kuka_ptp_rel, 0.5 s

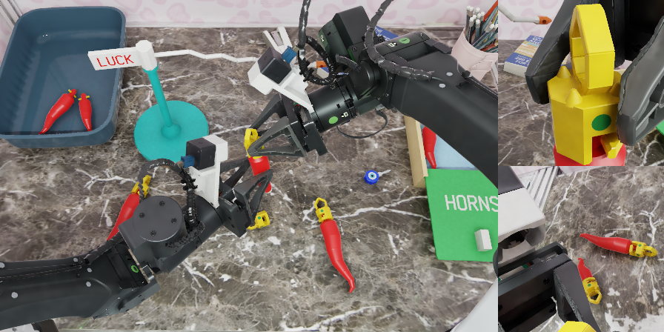R joints 24 105 89 -56 -65 -50, 290 -2 227, -27 88 -39, 94 14 -32, 26. L joints -53 84 23 57 -9 -21, 267 -3 176, 72 -69 -8, -62 -70 35, 44. Camera -2 3 716, 46 1 -89, 1 -100 0

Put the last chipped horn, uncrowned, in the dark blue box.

R: PTP_REL {A1 0.00, A2 0.00, A3 0.00, A4 0.00, A5 0.15, A6 0.00}
R: GRIP(0.0)
L: PTP_REL {A1 -0.15, A2 -0.26, A3 0.01, A4 -0.48, A5 -0.17, A6 0.09}
L: GRIP(44.7)
